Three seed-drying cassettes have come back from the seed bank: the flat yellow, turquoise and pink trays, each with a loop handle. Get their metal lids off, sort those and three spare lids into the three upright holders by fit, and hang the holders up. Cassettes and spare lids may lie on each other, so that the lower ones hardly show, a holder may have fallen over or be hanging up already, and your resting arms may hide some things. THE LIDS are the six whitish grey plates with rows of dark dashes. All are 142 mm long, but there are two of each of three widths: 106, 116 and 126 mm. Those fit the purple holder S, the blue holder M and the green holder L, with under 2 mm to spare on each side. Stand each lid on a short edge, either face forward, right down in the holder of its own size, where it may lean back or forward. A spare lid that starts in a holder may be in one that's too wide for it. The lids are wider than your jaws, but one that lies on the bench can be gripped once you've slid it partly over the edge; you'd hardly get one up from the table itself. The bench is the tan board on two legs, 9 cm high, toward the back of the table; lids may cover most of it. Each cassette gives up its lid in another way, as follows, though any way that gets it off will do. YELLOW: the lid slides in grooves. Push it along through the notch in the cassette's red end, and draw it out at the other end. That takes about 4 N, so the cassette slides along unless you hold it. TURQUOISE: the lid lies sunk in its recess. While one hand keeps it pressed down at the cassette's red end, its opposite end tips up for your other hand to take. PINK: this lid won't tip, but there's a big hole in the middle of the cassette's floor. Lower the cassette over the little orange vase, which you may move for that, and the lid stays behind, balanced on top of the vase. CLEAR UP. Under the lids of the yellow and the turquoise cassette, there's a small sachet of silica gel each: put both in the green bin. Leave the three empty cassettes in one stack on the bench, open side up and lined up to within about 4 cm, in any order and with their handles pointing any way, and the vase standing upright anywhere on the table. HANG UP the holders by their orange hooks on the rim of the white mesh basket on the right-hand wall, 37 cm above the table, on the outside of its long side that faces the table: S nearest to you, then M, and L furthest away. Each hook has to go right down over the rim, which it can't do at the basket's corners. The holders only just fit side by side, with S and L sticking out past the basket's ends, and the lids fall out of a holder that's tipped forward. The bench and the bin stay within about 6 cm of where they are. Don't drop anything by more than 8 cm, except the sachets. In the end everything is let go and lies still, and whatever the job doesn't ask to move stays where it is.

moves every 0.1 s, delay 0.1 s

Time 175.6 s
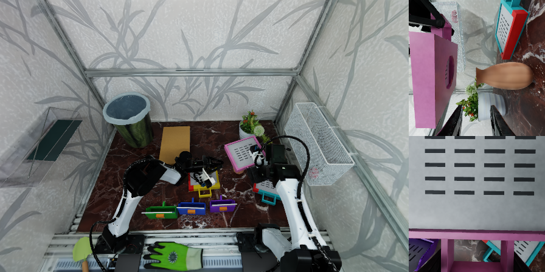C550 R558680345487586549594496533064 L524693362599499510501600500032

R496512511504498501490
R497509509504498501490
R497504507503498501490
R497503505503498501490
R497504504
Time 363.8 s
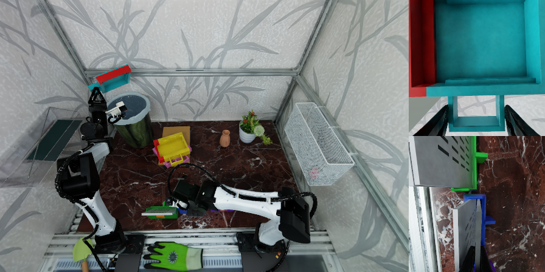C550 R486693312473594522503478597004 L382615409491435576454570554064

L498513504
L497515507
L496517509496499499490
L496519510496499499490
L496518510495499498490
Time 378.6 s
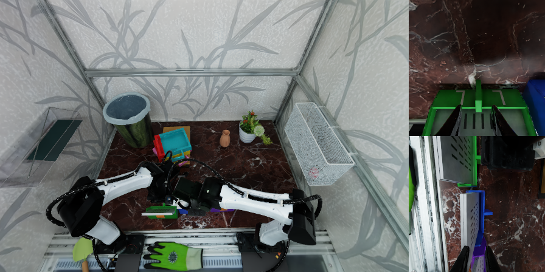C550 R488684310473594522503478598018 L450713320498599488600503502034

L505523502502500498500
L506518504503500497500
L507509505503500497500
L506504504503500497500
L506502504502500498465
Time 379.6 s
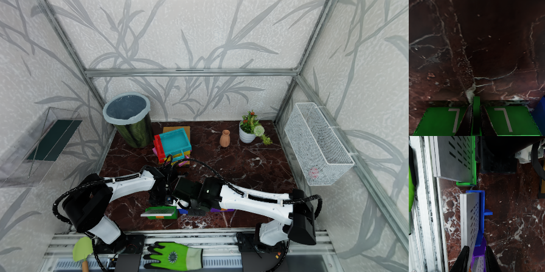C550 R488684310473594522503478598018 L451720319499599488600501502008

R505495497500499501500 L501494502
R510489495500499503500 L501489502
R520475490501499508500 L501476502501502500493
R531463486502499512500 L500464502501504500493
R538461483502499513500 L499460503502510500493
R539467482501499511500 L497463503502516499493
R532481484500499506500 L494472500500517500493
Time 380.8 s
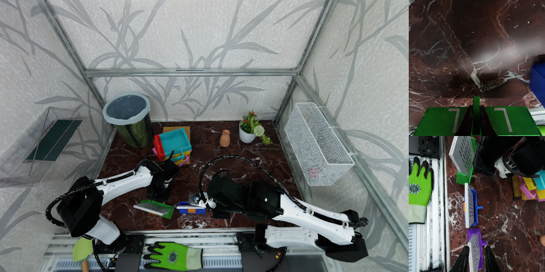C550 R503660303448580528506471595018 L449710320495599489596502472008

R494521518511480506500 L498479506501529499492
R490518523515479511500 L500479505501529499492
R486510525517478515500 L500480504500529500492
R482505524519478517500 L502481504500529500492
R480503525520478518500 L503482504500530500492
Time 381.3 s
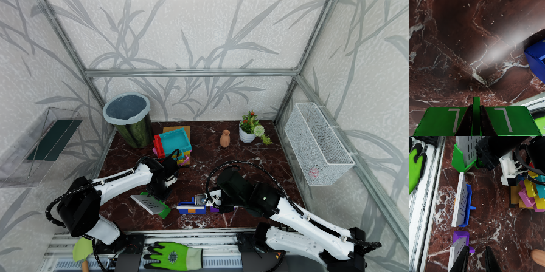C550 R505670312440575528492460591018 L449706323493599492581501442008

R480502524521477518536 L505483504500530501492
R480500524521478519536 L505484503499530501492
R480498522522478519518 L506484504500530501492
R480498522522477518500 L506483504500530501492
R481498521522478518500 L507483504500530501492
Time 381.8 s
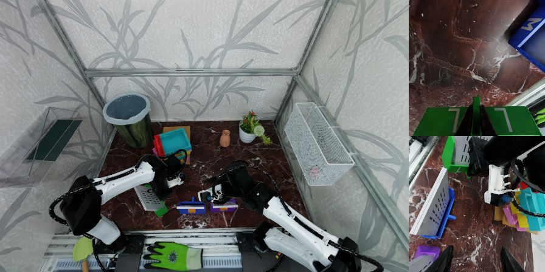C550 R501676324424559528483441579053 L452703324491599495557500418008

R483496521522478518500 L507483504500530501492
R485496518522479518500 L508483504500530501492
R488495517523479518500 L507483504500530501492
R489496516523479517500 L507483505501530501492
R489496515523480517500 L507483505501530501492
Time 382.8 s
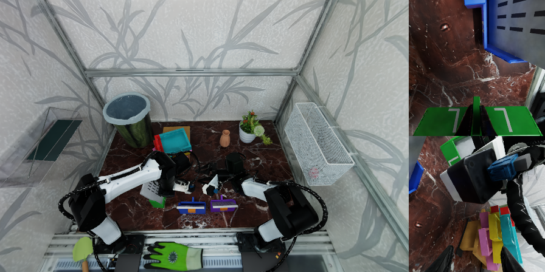C550 R492687343403524510482411542053 L460697327490600500490499401008

R476493506526485515500 L508482506502530501492
R473492501527487514500 L507483506502529501492
R472492495525489513500 L506484506502527501492
R476491494522492511500 L505485507502523501492
R482491493518494510500 L504485509502520500492
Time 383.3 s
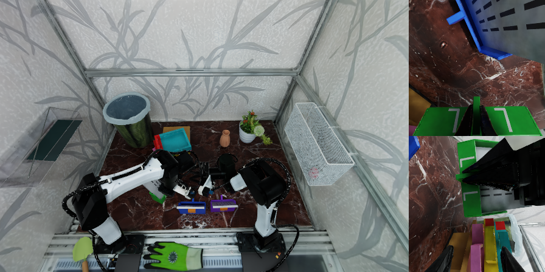C550 R481692346401510499490402518053 L464695328491600503458499409008

R487491493514496508500 L504486509502517500492
R489493493511497507500 L504486509502514500492
R491495494508497505500 L503487509503511500492
R492497496507498504500 L502487509503510500492
R495497498504499503500 L501487508503507499492
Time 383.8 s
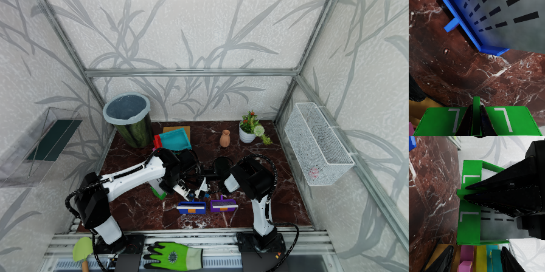C550 R475691343400503494497400503053 L465694330491600504443498418008

R498498498503500502500 L502487510503507499492
L502487512503507499492
L503487513503507499492
L501488512503505499492
L500488510503503499492
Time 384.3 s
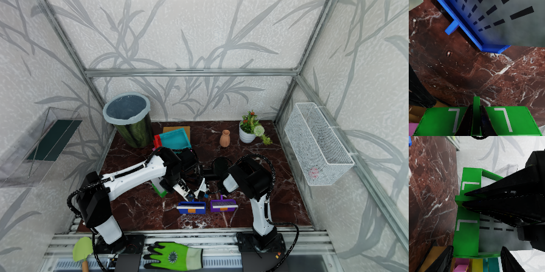C550 R474690343400501493499400500053 L466693331492600505436498423008

R501502499 L499488508503501499492
R501502499 L500488507503500499492
R501503499 L500488507503500499492
R501502499 L500488507503500499492
R501502499 L499490506503500499492
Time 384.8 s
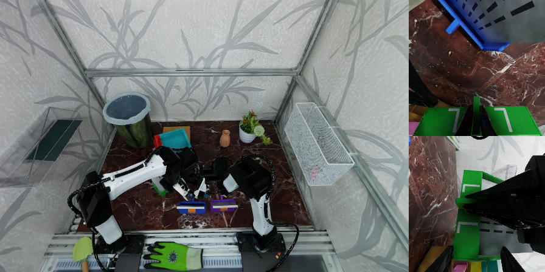C550 R474689343400501493500400499053 L466692332492600505434499425008

R501502499 L498494504
R501502499 L498496501
L499496500
L501497500
L501497501
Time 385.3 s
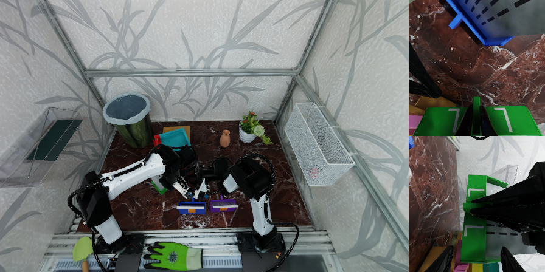C550 R475690343400501493499400500053 L466691333492599507434500424008

L501497501
L501497501
L501497500
L501498500
L501498500
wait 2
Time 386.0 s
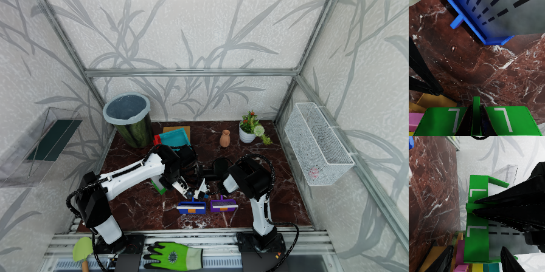C550 R475690343400501493499400500053 L466690333493599507434501424008

hold
R497501502500501500500
R494501504500502500500
R488501504500503499500
R483499503
R479498504
R478498505501502499500
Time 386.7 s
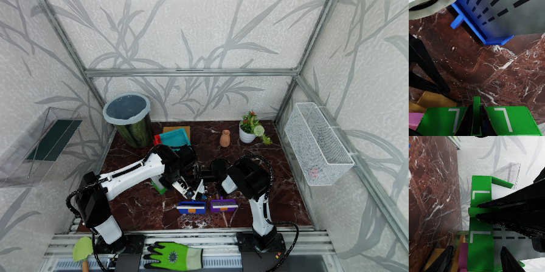C550 R472691342400502495498400501053 L466690333493599507434501424008

R482498505
R486499503501500499500
R491498503
R494497504
R496497504502500500465
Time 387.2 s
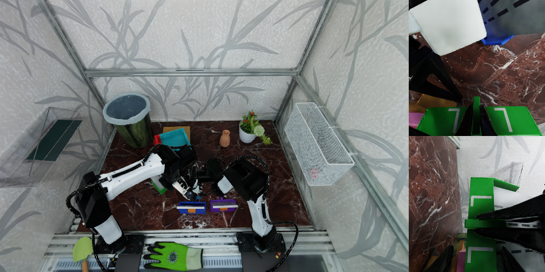C550 R467691342400503495497400502053 L466690333493599507434501424008

R496497503502500500465
R496497503501500500482
R497501502500500499487
R497501502500500499487
R498501501500500499487
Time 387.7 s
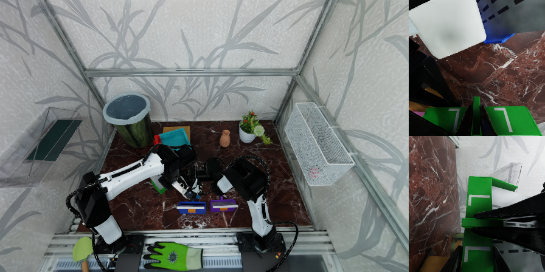C550 R466690342400502495498400500032 L465690334492599508435501424008

R499501501 L502501500500500500515
L502501500500501500515
L502501499499501500512
R500491500503500503490 L500503498
R501485500505499505490 L499504497
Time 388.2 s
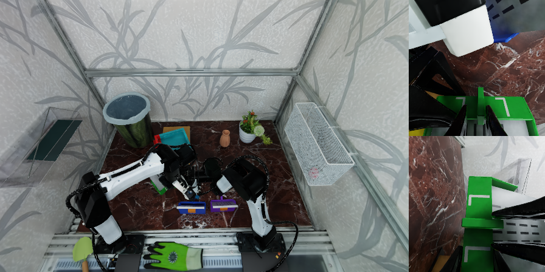C550 R465694343400507496492400506032 L466689334493599509435503424022

R501485499506499506490 L499504497
R500485499506499506490 L499498496
R501487499505499505490 L498492495
R501491499503499503490 L496480493
R501494499 L494470491
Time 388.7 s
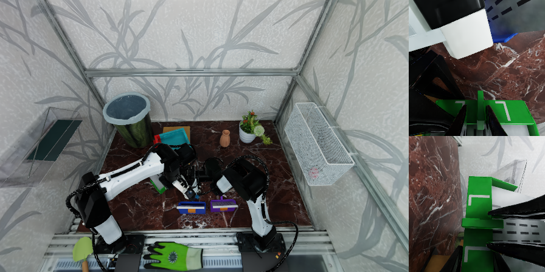C550 R465692343400504496496400502032 L467688334493599509435503424022

R501497499 L484467487498501502500
R501498500 L477470483497501503500
L473476481497500503500
L475480484497500503500
L479485487497500502500
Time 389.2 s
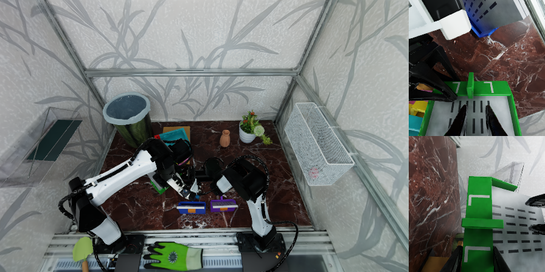C550 R465691343400503495497400501032 L463676330494599510434503425022

L482489490498500502500
L485491492
L487492494
L487493495
L487493495498498501500
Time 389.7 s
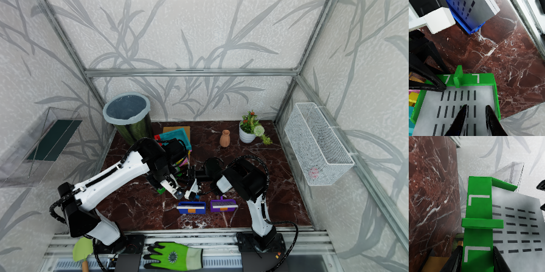C550 R465691343400503495497400501032 L459672327493599509433502426022

L488493495
L489493495
L492495497
L493497498
L495498498
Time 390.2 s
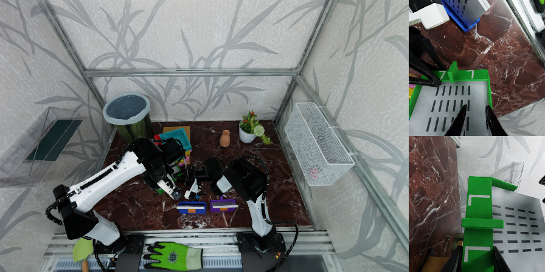C550 R465691343400503495497400501032 L456670326493599509434502425022

L495499498
L495499499
L495499499
L496499499
L498499498
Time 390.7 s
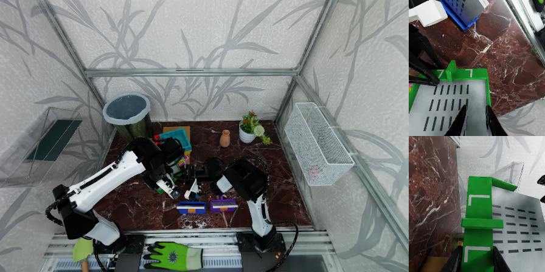C550 R465691343400503495497400501032 L455670326492599508434501425022

hold
hold
L494496498502496499500
L488493496504492497500
L476487493507488495500
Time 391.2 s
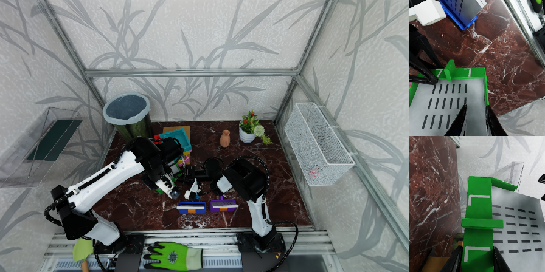C550 R465691343400503495497400501032 L455669326493599509435502424022

L466486490509484493500
L471492493507486496500
R508494500498501500490 L470495498507486496500
R516489500497502499490 L468497504508485495500
R526480503496506499490 L467500508508484495500
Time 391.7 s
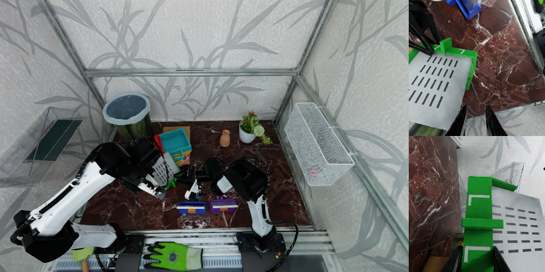C550 R466690342400504495496400502032 L442661322502598519448517416022

R532475507496509499490 L472497510510486494500
R535475509495511499490 L479498514510488495500
R535479512495514498490 L480500518509488495500
R535484515494517498490 L480500520510487495500
R532489516494518498490 L482500520510488495500
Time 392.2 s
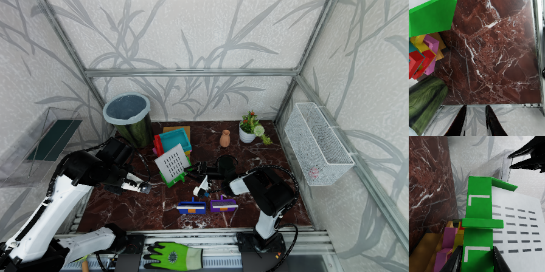C550 R480678344400503508498400503032 L428658323503595531470530410022

R532491520495520499490 L484500519510489495500
R533491524496522499490 L485499519509490496500
R527494522497518499490 L489501518507492497500
R528492524498520500490 L499505518504489496500
R530492526498521501490 L507509517502486495500
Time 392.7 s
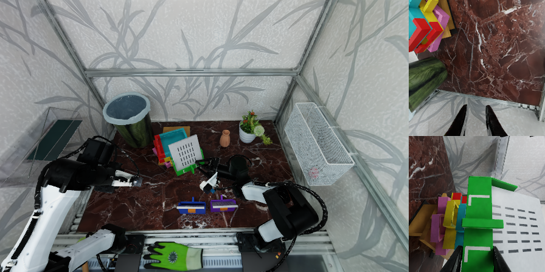C550 R493671350405503532499400504032 L420656326501591540486540410022

R525495521498518500490 L508509516502486496500
R528492523499519501490 L514514516500482495500
R532491525499521501490 L520520517498477495500
R527494521499517501490 L518519517498480496500
R530492523499520501490 L520522517497477496500
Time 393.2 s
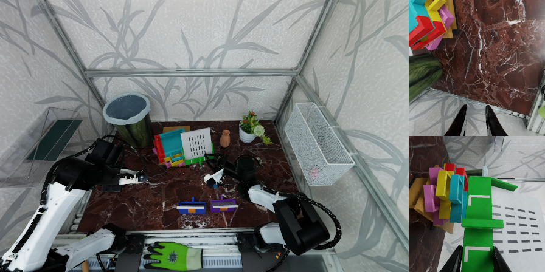C550 R503667357415502553500400504032 L424659327501592538501538408022

R533491524499521501490 L522522516498475496500
R527493520499518501490 L519518513499480496500
R532491522500520501490 L522521513498478496500
R535491523500521500490 L524524512498476496500
R529492520500518500490 L522521511498480497500
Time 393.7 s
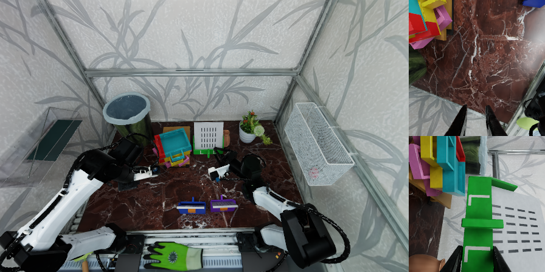C550 R514664363430503571501400505032 L432666329498595530523530407022

R533487522502520501490 L524524510498478497512
R535484523502521500490 L527524509498476497512
R529483520503518501490 L524522508498480498506
R533476522505520501490 L525525508497479498500
R536470524506521501490 L527525507498476497500
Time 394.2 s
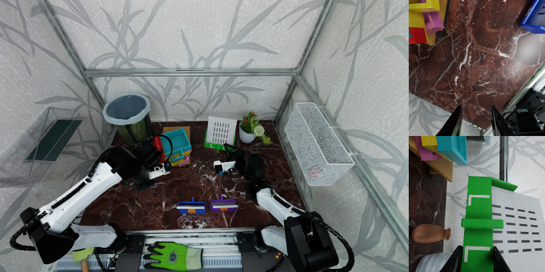C550 R526665369449507586500400509032 L441673329495597522543522412033

R530469521507518501490 L524521506499481497500
R534464522508520501490 L528523505498479497500
R537462522508521500490 L531525504497477496500
R531465519508518500490 L527522503497481497500
R535463519508520500490 L530522503497480497500
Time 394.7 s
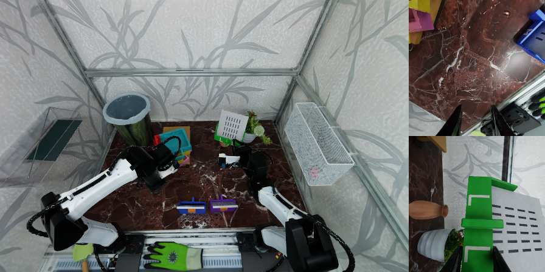C550 R538662375470509595501400510032 L449681329492599515562516423033

R538462519508522500490 L533521504498478496500
R531464517508518500490 L529518504499481496500
R536462517509520500490 L531521503498480496500
R540463518508522500490 L533522502498477496500
R533468516507518500490 L529519502498481497500
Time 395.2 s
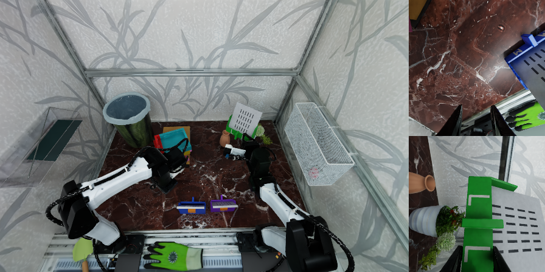C550 R549657379492508599501400508032 L458687329493599508577511437033

R537467518507520499490 L532523501498480497500
R540469518506522499490 L533524500497478497500
R532473516505517499490 L529520500498482498500
R536471515506520499490 L531523499497480498500
R539469515506522499490 L532524498497477498500
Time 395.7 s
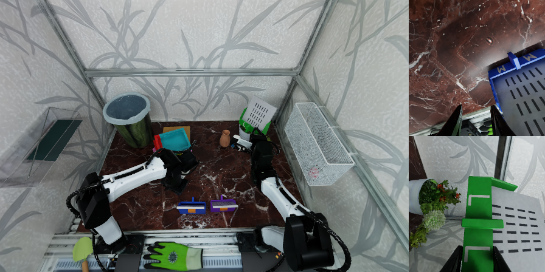C550 R562652383515507599502400507032 L468694328494600501589506455033

R531472515506518499490 L527520499498481498500
R536470514506520499490 L529524498497480498500
R540470513506522499490 L531526497496478498500
R532473512505518499490 L526522499497482498500
R535473511506520499490 L525525498497482499500
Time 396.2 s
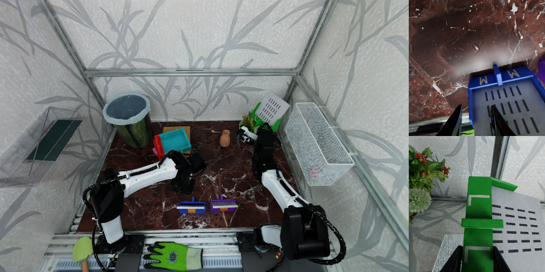C550 R574648387537506593501400506032 L478701327497600495597502476033

R534475510505520499490 L522524498497483499500
R531477511505518499490 L521523498498485500500
R530478509505517499490 L516522498498488500500
R527480508505515499490 L512519499499491501500
R524481509504514499490 L510516500499492501500
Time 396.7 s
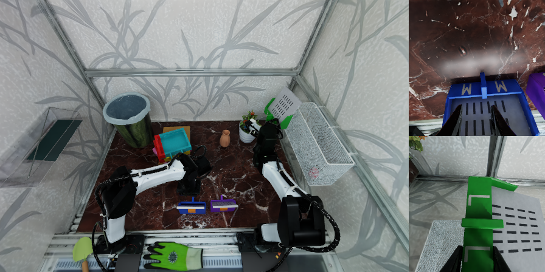C550 R585644389556505583501400505032 L484707326499600491600500492033

R521482509504512500490 L508516499499494501500
R517484508504509500490 L507515499499495501500
R514486507504508500490 L505513498500497502500
R513487508504507500490 L504512498500498502500
R513487509504507500490 L503512498
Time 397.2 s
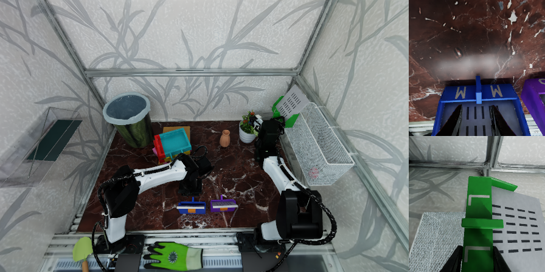C550 R590642390565504576501400505032 L485708326501599490600499498033

R513487510504506500490 L503511498
R513487509505506499490 L502511498
R510487508505505499490 L501510499
R507488508505503500490 L500506500
R505485508506502500490 L499503500
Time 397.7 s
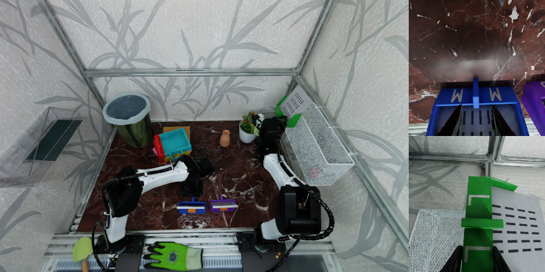C550 R594642391569505572501400506032 L486711326500599489600500498033

R504484507506502500490 L498502500
R504485507506502500490 L498501500
R504486507506502500490 L497501500
R503488506505501500490 L497501500
R502491503504501500490 L497501500
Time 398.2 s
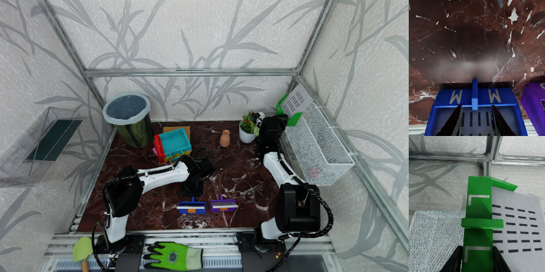C550 R594641392570504571501400504032 L487711326500599490600500499033

R501493501503501500490 L498501499
R500496501 L498501499
R500498501 L498501499
L498501499
L498501499
